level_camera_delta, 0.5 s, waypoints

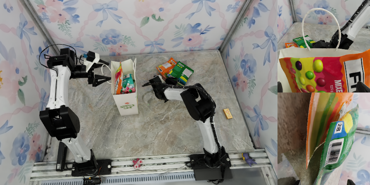R 206 937 592, 58 43 69, 26 -90 34, 52. L -163 645 474, 95 26 18, 19 -1 -98, 83. Camera 970, -2 87 49, 100 2 0

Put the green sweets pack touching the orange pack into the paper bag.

R519503529498497502495 L500500500500500500498
